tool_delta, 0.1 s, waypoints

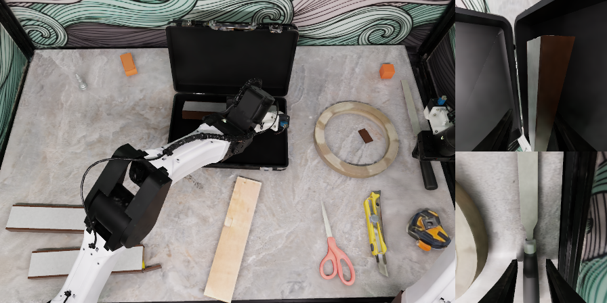R 494 822 405, 2 98 21, 100 -1 -1, 41. L 33 790 509, 5 66 75, -3 75 -66, 53. Camera 840, 0 89 45, 100 0 0

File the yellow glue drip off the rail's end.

R504500486501500500501 L500502493499500500501
